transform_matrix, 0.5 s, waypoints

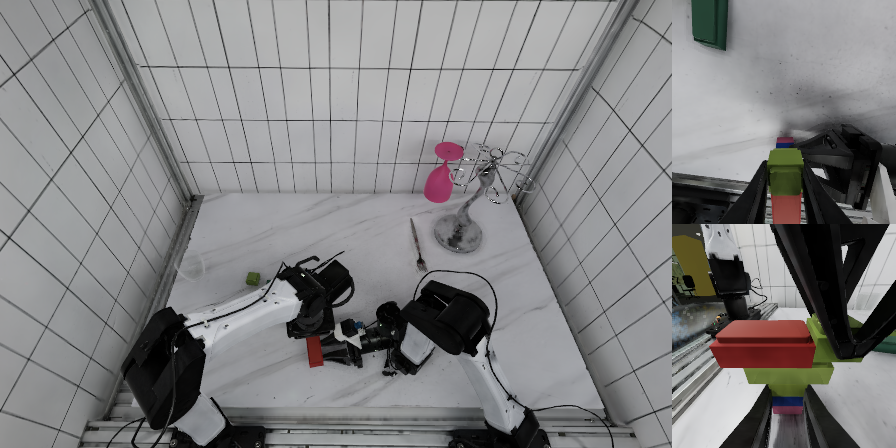R 196 85 41, -19 98 -10, 98 19 -1, 31. L 225 111 102, 16 3 -99, 18 -98 0, 31. Camera -119 47 893, 64 1 -76, 1 -100 0
right matrix: -0.005 0.982 -0.188 0.196 0.102 0.187 0.977 0.085 0.995 -0.014 -0.101 0.041; gripper: 0.031
left matrix: 0.970 0.182 0.160 0.225 0.181 -0.983 0.026 0.111 0.162 0.004 -0.987 0.102; gripper: 0.031

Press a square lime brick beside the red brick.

right matrix: -0.005 0.982 -0.187 0.196 0.103 0.187 0.977 0.085 0.995 -0.014 -0.102 0.040; gripper: 0.000
left matrix: 0.970 0.183 0.158 0.223 0.180 -0.983 0.035 0.113 0.162 -0.005 -0.987 0.087; gripper: 0.000
